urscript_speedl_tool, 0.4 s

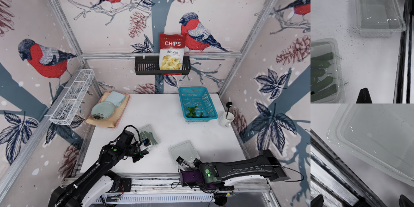R 203 809 163, -5 94 34, 64 -23 73, 89. L -54 784 259, 73 67 14, 27 -9 -96, 0. Camera 898, 0 77 64, 100 0 0

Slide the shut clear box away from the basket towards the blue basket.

speedl(in_tool([0.016, -0.006, 0.017, 0.10, -0.10, 0.69]), a=5) # right
rq_move(19) # right
speedl(in_tool([0.001, -0.001, 0.000, 0.00, -0.01, 0.02]), a=5) # left
rq_move(255) # left
